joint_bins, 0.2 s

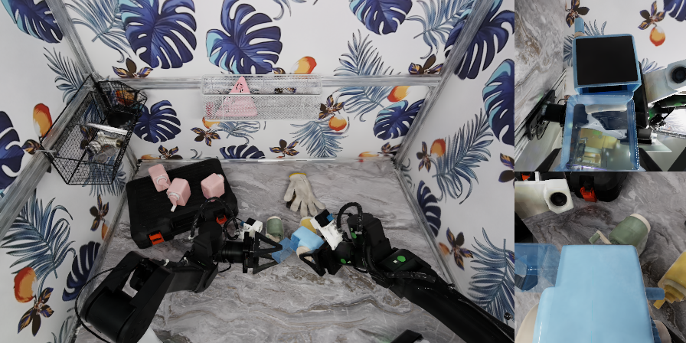R joints 29 61 42 -23 -20 -1, 251 -102 174, 45 64 -63, 69 -70 -21, 80. L joints -30 95 32 60 64 -97, 235 -1 180, -6 -100 -3, 18 -4 98, 54. Camera -96 56 872, 67 -1 -74, -2 -100 0

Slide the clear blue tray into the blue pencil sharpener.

128 128 128 128 128 128 107 127 128 128 128 127 128 35
